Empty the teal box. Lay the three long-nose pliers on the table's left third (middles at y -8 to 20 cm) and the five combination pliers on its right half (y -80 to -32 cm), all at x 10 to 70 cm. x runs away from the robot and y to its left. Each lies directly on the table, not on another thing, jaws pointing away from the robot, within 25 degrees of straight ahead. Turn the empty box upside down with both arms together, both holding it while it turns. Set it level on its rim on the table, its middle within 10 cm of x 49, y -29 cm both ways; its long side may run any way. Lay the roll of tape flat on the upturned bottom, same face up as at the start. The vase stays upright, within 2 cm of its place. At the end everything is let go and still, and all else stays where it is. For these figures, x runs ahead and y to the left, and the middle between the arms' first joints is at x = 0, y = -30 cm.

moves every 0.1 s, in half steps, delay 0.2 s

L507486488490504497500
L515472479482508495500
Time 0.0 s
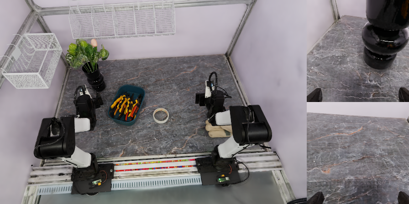C558 R574706397496539592600494507088 L409703386467537587594502535088

L530448468468516490500
L540430466461522488500
L556444463443528483460
L571476452427532480460
L585512450413536479460
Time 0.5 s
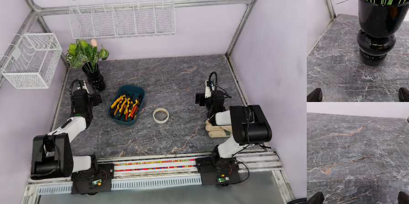C558 R574706397496539592600494507088 L411694384472545585595502530088

L597528451409538477475
L602540459407538479485
L602542465411536479500
L604534469415534480500
L602528473419534480500
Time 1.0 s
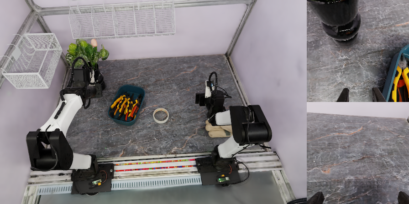C558 R574706397496539592600494507088 L428686384497580560600498507025

L592520473425530482500
L582516470431528482500
L564512465443522485500
L548508462453518488500
L530502462466512492500
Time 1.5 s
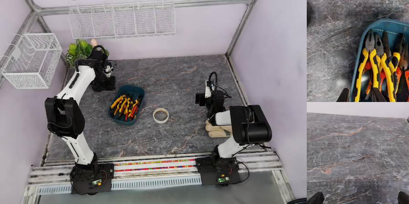C558 R574706397496539592600494507088 L446690388515597520599486491025

L518498467478508495500
L510496470486506497500
L505498478490504497500
L505496484492504498500
L507496488494504498500
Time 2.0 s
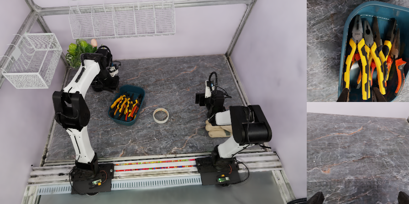C558 R574706397496539592600494507088 L450691385519598505598481488025

L505496490
L504498496
L502502496
hold
hold
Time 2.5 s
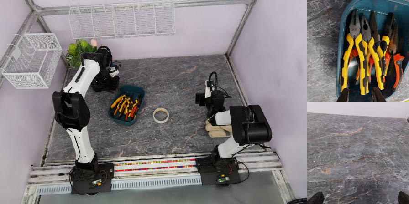C558 R574706397496539592600494507088 L450691383520598503597480487025

hold
hold
L502510504492494500511
L506518506484488499511
L510532509472480497507
L512542505464474496500
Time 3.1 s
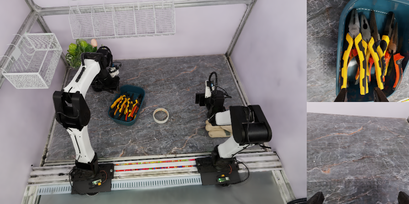C558 R574706397496539592600494507088 L451691383521598501597480487032

L514550497464474498500
L515552489466476498500
L515550481474482501500
L515548481482488501500
L513542483490492501500
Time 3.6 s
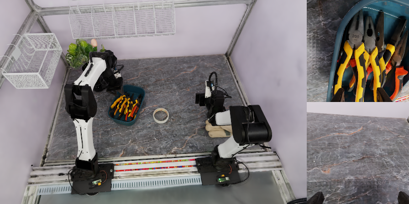C558 R574706397496539592600494507088 L453702386523596486597477502036

L511544485492494502500
L509542488496494502500
L511538491498494500500
L506528492498494500500
L504514496
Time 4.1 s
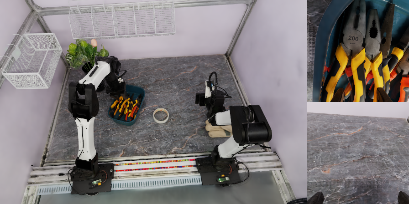C558 R574706397496539592600494507088 L456709383523595480597478505036

hold
L498502496
L498502494
L498500492
L498498496
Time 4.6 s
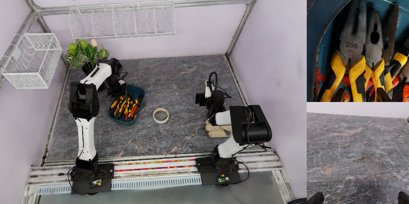C558 R574706397496539592600494507088 L457712383523595481597478506036

L498496498
L498494500
L498494500
L498494500
L500494500
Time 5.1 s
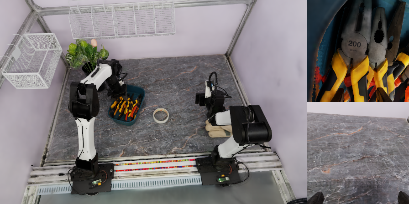C558 R574706397496539592600494507088 L457713382523595480597478508036

L500494500
L500494502
L500492502502500500464
L500492502502500500464
L500492502502500500485
L500494502502500500487
L498494502502500500487
L500494502502500500487
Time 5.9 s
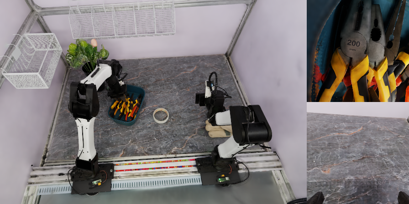C558 R574706397496539592600494507088 L457713382523595479597478507015

L500496502
L500496502
L500496502
L498496502
L498484504505504510490
L496474506507508522490
L494454508524510531490
L491438512542510536490
L489428511560510539490
L487428515572508542490
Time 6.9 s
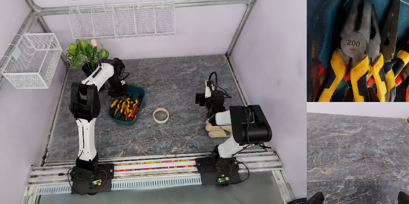C558 R574706397496539592600494507088 L457710382514598484599487502014

L497442520576506546490
L509456526579504550490
L551472513572496546490
L586480497564486539490
L611482482554478531490
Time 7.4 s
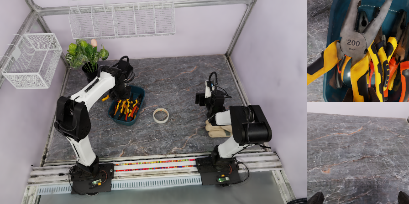C558 R574706397496539592600494507088 L460696376490597522599512492014

L616484472549472525490
L597488475543466522490
L585494480539464522490
L557498489533468520490
L534498494529474522490
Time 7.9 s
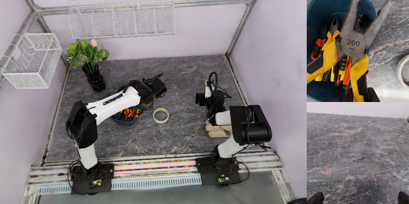C558 R574706397496539592600494507088 L486693365478587544597525500014

L506500506523480519490
L491500518519486519490
L483504523515492519490
L487504525513496519490
L493506526513498517490
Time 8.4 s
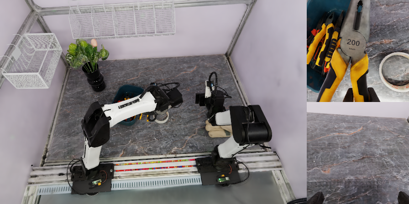C558 R574706397496539592600494507088 L494692360471583548596526513014

L493506526513498517490
L493506524511498515490
L493500518509500513490
L493494514508500506490
L496490508506500504490
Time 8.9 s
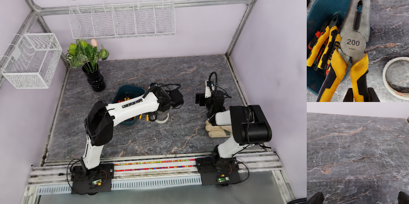C558 R574706397496539592600494507088 L494693362466580550594531515014

L496494504
L498496502
hold
hold
hold
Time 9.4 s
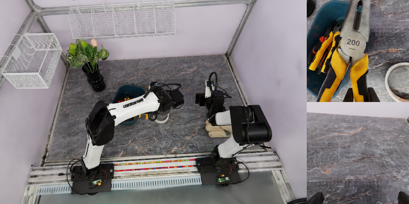C558 R574706397496539592600494507088 L493692363464577553593533516014

hold
R500492504490500499460 L521504487496498492490
R500486508480500501460 L541506478493496486490
R499468516464502502471 L574512460485492475490
R499452522454502502491 L599520441478488467490
R497456516436502503500 L622530418470486458490
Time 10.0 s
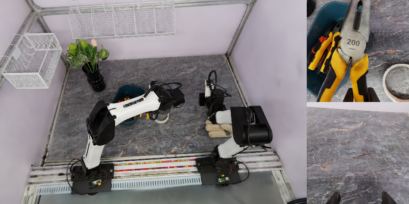C558 R574706398496545589600494507047 L495691364465577553594530518014

R498476502420504504500 L631534405464484454490
R499498486414504503500 L633540401460482454490
R499522474412504503500 L633546401458480454490
R500540460420502502500 L619576408460480466490
R500536456432502502500 L603602413461482476490
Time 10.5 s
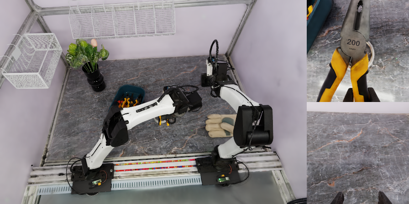C558 R574688410497567574600497507040 L520694353484589542597507523014

R502528456452502501500 L570624430466488490490
R502520464470502502500 L547630444472492501490
R501516472482502501500 L532608462480496501490
R501510484490502501500 L522590471484498499490
R500504492494502502500 L517568475486498495490
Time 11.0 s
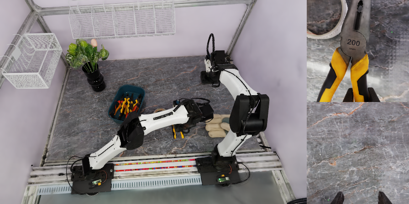C558 R574692406497586551600499507040 L535712343488595527595503531014

R500502496 L513556475488500495490
L511542475488500495490
L509534474488502497490
L507526474488502497514
L505524472488502499511
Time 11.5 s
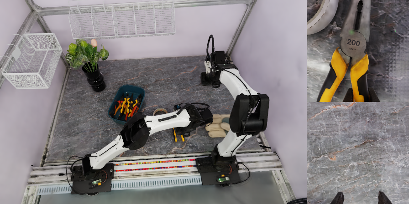C558 R574693404497588548600500506040 L536721343488596526595503532014

L503524472488502499509
L501524472488502501500
L501524472488502501500
L501518476490500499500
L501516484492500500500
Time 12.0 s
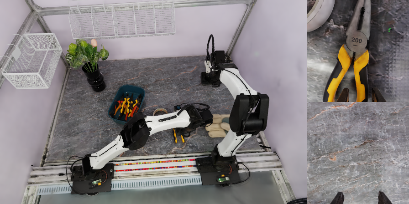C558 R574693404497588548600500506040 L537722342489596526595503532025

L498512492
L502478498
L500452500
L492414506500502500500
L483386509500506500500
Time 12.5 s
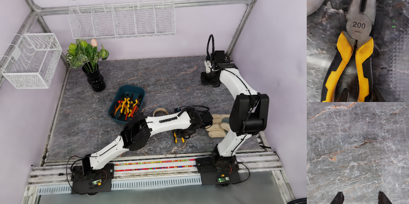C558 R574693404497588548600500506040 L537723340489597521595504531025

L449370521496516500500
L420358532494524500500
L385360552492530498500
L370358571494532492500
L358392577495534490500
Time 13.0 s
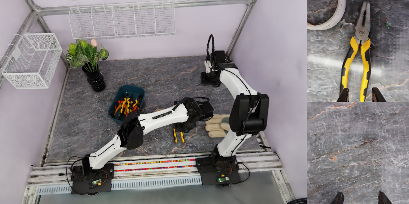C558 R574693404497588548600500506040 L533707342492598519597503525025

L362428577497538490500
L366462575496540492500
L372474577496540492500
L376474582499540488500
L374470581499542488500
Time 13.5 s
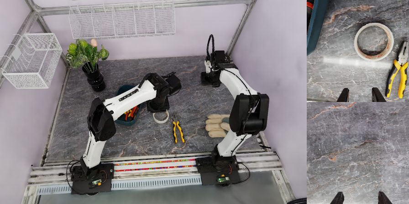C558 R574693404497588548600500506040 L502693356495599511599504513025

L370466579501542488500
L370466577501544488500
L378468568503542490500
L389470560502540492500
L415468546502536492500
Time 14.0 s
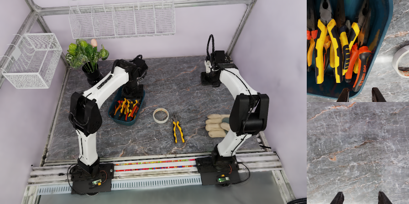C558 R574693404497588548600500506040 L473693373501600504600499498025

L438470541502532494500
L469484524502526496500
L487494509500520498500
L500494500500514498500
L500492502502508498500
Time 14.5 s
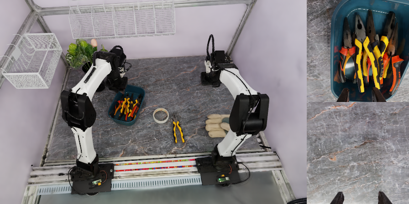C558 R574693404497588548600500506040 L457690382504600504599497485025

L500492504502506498500
L500492504
L500492504
L502492504
L502492504
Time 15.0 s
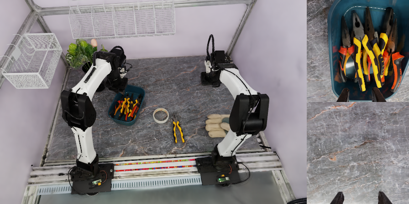C558 R574693404497588548600500506040 L457690381505600503598496481025

L502496504
L500498502
hold
hold
hold
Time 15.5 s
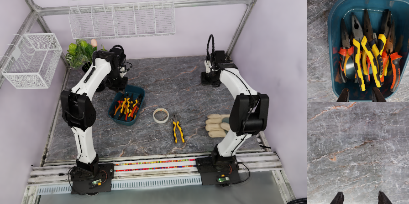C558 R574693404497588548600500506040 L457689382505600504598496480025

L498524494494500506512
L499550490485500511512
L495580484479500515507
L493606478473500519500
L493604480481500515500
L493588490491498512500
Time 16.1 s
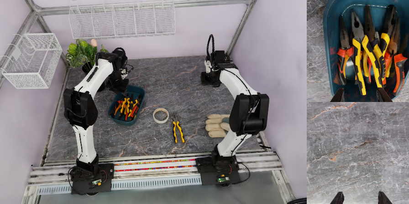C558 R574693404497588548600500506040 L457695381502600497598497479036

L494566496500498506500
L496554504504498504500
L496550504504498504500
L496548502504498504500
L494536500
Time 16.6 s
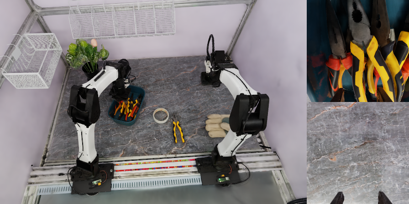C558 R574693404497588548600500506040 L457709378499600490598499478036

L494526498
L496516500
L494514496
L494512494
L492512492498498506500
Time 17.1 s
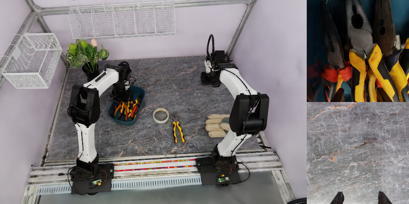C558 R574693404497588548600500506040 L457713379499600492598499478036

L494510494
L496506496
L498504498
hold
hold
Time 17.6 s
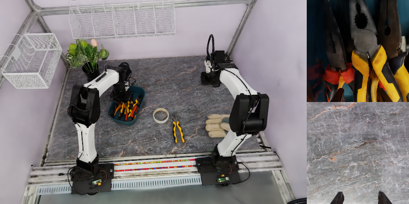C558 R574693404497588548600500506040 L456714378497600492598501479036

hold
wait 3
L500500498500500500464
L500500498500500500464
L502500498500500498486
L502500498500500498487
